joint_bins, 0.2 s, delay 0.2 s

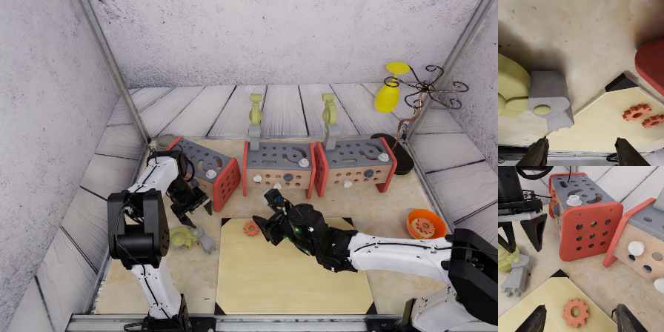R joints 60 90 48 19 13 6, 271 72 173, 66 65 -38, 70 -72 -1, 58. L joints 4 107 80 -75 18 -35, 300 269 90, -16 -34 -93, 65 -74 16, 56. Camera -125 94 848, 65 2 -76, 1 -100 -2

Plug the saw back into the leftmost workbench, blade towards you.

128 128 128 128 128 128 155 128 128 124 131 128 129 150
